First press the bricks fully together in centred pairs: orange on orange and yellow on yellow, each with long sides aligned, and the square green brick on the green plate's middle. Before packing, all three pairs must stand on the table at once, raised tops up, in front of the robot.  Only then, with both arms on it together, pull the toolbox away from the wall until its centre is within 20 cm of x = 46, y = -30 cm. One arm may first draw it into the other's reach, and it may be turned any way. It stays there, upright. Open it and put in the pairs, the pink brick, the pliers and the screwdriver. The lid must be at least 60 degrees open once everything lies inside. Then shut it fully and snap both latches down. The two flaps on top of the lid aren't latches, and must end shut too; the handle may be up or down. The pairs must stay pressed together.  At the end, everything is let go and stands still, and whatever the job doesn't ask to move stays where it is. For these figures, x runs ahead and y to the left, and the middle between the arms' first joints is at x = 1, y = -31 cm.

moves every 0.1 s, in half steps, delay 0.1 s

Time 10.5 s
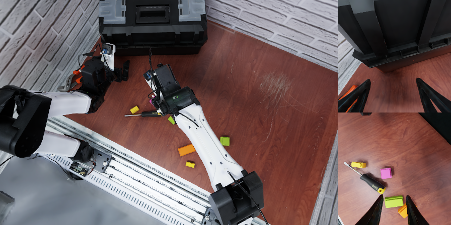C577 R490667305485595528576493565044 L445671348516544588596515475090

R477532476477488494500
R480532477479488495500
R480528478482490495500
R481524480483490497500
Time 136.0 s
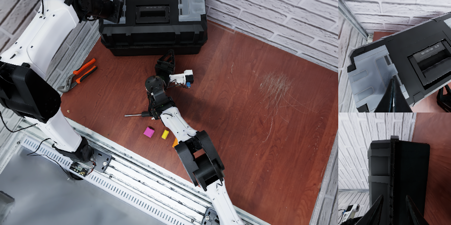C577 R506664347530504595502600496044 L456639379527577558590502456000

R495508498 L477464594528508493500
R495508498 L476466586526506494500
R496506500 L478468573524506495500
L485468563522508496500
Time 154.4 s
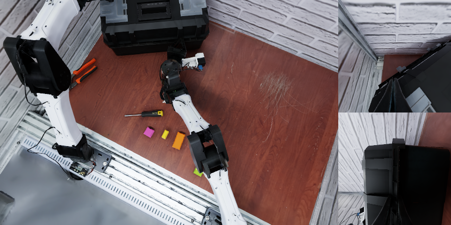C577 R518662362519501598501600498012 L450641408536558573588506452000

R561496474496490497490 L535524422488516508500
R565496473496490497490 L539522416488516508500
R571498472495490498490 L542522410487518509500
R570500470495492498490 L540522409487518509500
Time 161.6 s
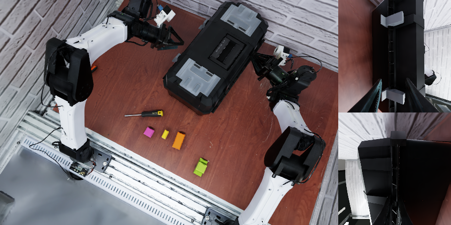C577 R582662348430502571502600498012 L511656356590541489536412468052

L518462600498488465512
L519466602496486464512
L518458600500488464507
L517462597500488464500
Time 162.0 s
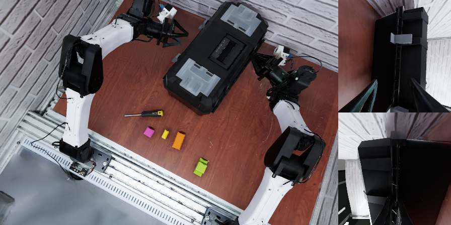C577 R581662348430502571502600498012 L515662366595531490529406484064

L515458593501488466500
L517450592504488467500
L510446580508490471500
L510440566512490474500
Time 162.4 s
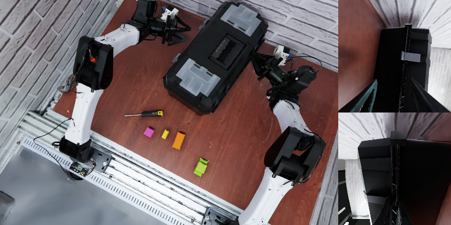C577 R581662348430502571502600498012 L519668375597522491522402498064

L509438554514492475500
L511436548518492478500
L510440542521494479500
L511442537522494480500
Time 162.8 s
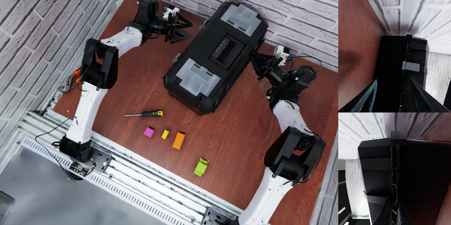C577 R581662348430502571502600498012 L521669379598517493518402504064

L509442536522494480500
L510442533522494480500
L512442532522494480500
L510440529522494482500
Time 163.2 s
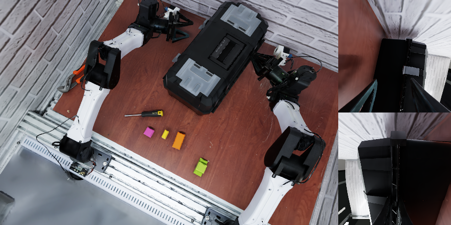C577 R581662348430502571502600498012 L523671381599514494515401507064

L505438524526494485500
L501436524526494485500
L497434526529494486500
L497436526529494486500
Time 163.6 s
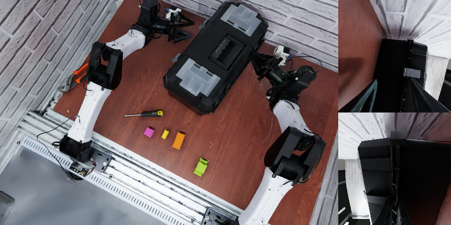C577 R581662348430502571502600498012 L524671381599514493514401509064

L497436526529494486500
L496440524527494487500
L497452517523494488500
L499466512518496491500
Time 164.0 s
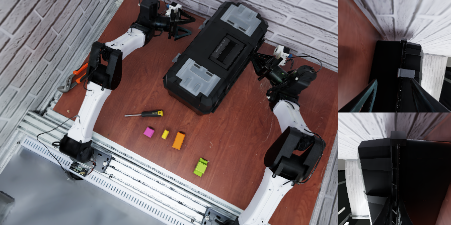C577 R581662348430502571502600498012 L524666383599511495511401503064

L499474507513498494500
L497480504509498496500
L497484504505500497500
L498488501
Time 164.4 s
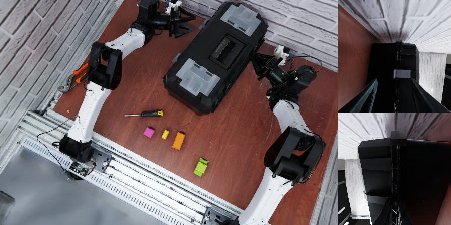C577 R581662348430502571502600498012 L524664384600508497508400497064

L498492501
L498492501
L498494501
L498494501
L498494501
L498494501
L498494501
L498494501
L497496499
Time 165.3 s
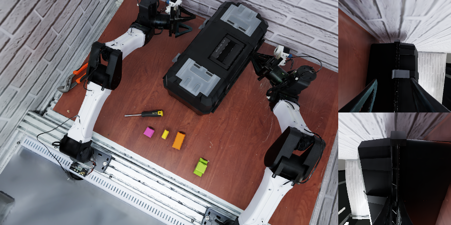C577 R581662348430502571502600498012 L524663384600508497508400497064

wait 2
L522488496
L546480493
L558480482
L560502472
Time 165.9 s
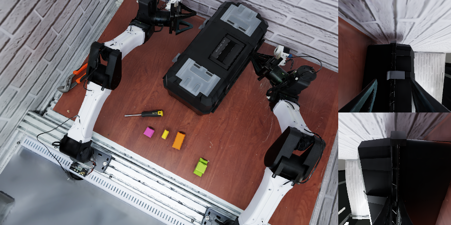C577 R581661348430502571502600498012 L526655385600506498506400492064

L557540463489500505500
L550546466489498505500
L531536478491498504500
L528526480495500503500
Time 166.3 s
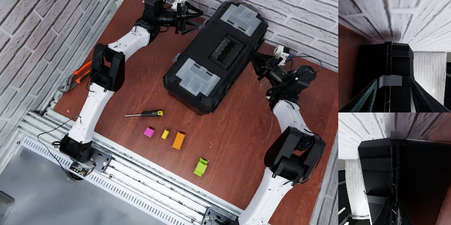C577 R581661349430502571502600498012 L532659382600508497508400496064

L522508485
L513500494497498499500
L509488496498498496500
L507476496499498494500
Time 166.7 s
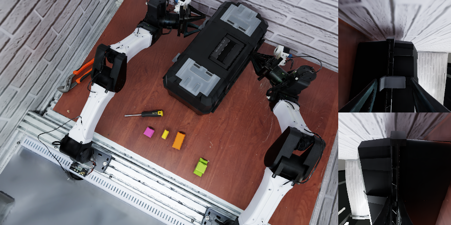C577 R581661349430502571502600498012 L533659380600508496508400497064

L507458496500498491500
L507442496501498488500
L507428496502500486500
L506412495506500481500
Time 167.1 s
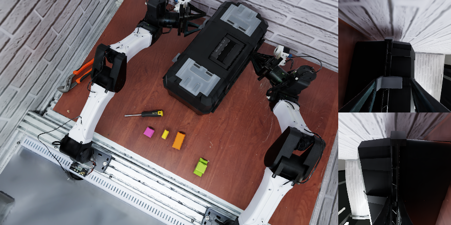C577 R581661349430502571502600498012 L533657381600507497507400502065

L505400493512500479500
L507390492517502476500
L508390489524502477500
R508500498 L510390488529502477500
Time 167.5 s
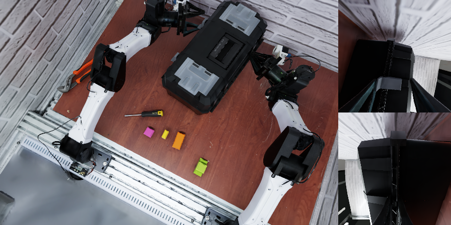C577 R580661349430502571502600498012 L532657382600506499507401513065

R510500497 L506388490533502477500
R510500497 L503384492535502476500
R510500497 L496378496536502478500
R510500497 L494374496536504478500
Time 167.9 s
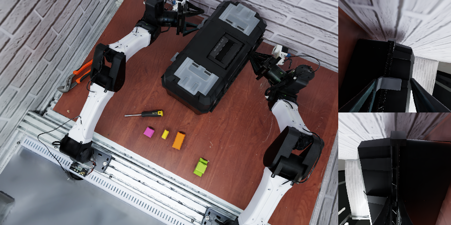C577 R580661349430502571502600498012 L532658382600507499507401514065

R510500497 L489370496537504480500
R508500498 L482366500538504481500
R505500497 L479366502539504483500
L479366502537504484500
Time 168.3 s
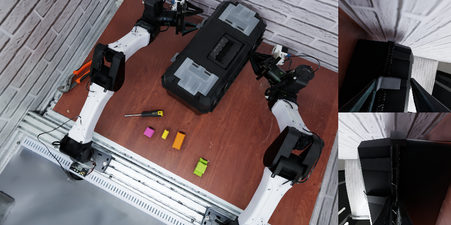C577 R580661349430502571502600498012 L530657383600506498507401514065

L484368499535504485500
L494376492533504486500
L492392493531504487500
L485416496527502491500
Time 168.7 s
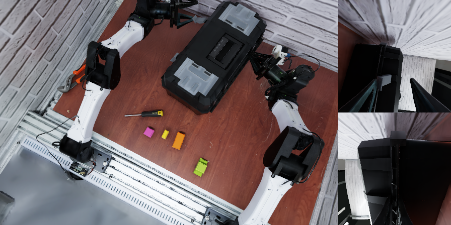C577 R580661349430502571502600498012 L524647387600504501504400506065

L491436464521506496500
L497452435513510500500
L504458422510512502500
L490478425513512500500
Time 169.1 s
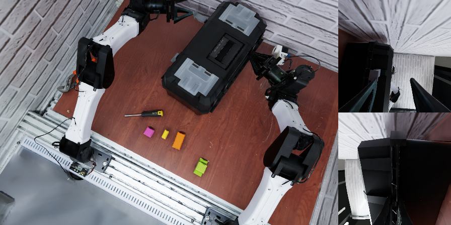C577 R580662349430503571502600498012 L521639382600504499504400503065

L479512430515512499500
L470546435509510500500
L463562438507510501500
L455558442509510500500
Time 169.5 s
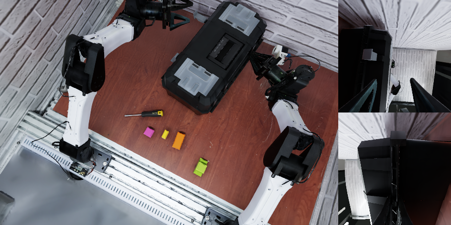C577 R580662349430503571502600498012 L517642371600506494506400502065

L450542449513508498500
L445532451516508496500
L445532447516508496500
L450536444514508497500
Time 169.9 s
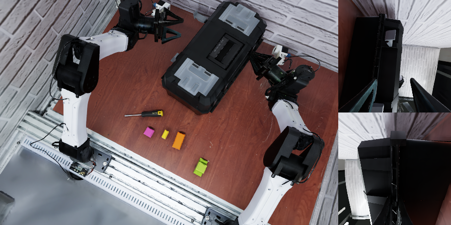C577 R580662349430503571502600498012 L508649364599507491507400502065

L449540443513508498500
L454538447511508499500
L456536452511508499500
L463528461511508499500
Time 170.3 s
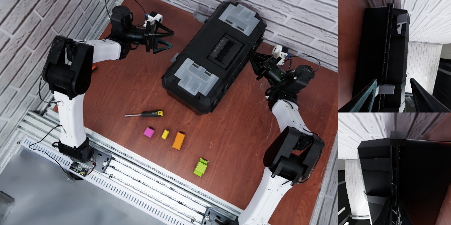C577 R580661349430503571502600498012 L500655356599507489508400501065

L474524461511508499500
L483524461508506498500
L490524462504506500500
L492524466
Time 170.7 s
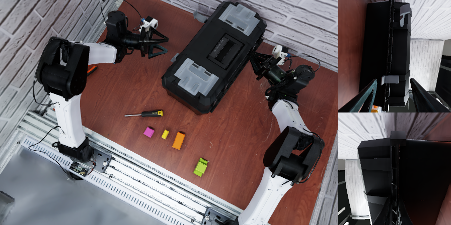C577 R580661349430503571502600498012 L497658352599508487507400498065

L493518472
L494516474
L494518474
L494518474
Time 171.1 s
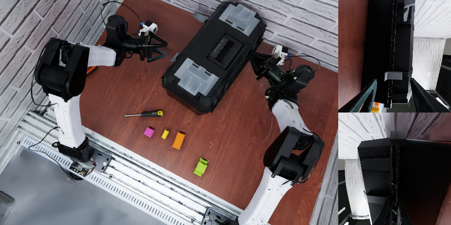C577 R580661349430503571502600498012 L496659349599508486508400497065

L496514478
L496510484
L498506487
L498506487
